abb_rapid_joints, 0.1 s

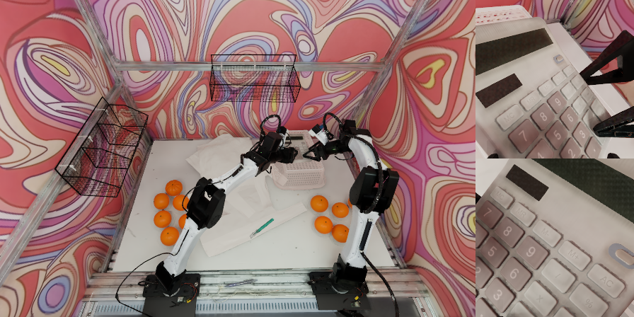R joints -10 129 119 -66 -49 -49, 500 -269 164, 31 71 -63, 76 -59 -28, 63. L joints -43 136 121 -12 10 -23, 482 -172 192, 54 -72 -44, -58 -70 42, 63. Camera -119 65 881, 63 -1 -77, -1 -100 0
T_ROB_R: MoveAbsJ [-10.0,128.9,119.2,-65.5,-48.5,-48.6], vmax, fine, tool0;
T_ROB_R: g_MoveTo 63.1;
T_ROB_L: MoveAbsJ [-43.3,135.9,121.2,-11.9,9.8,-23.1], vmax, fine, tool0;
T_ROB_L: g_MoveTo 63.2;

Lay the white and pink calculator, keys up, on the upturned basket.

T_ROB_R: MoveAbsJ [-9.6,135.4,125.7,-68.4,-56.2,-50.0], vmax, fine, tool0;
T_ROB_R: g_MoveTo 63.2;
T_ROB_L: MoveAbsJ [-43.7,142.3,127.2,-9.8,14.7,-22.4], vmax, fine, tool0;
T_ROB_L: g_MoveTo 63.4;
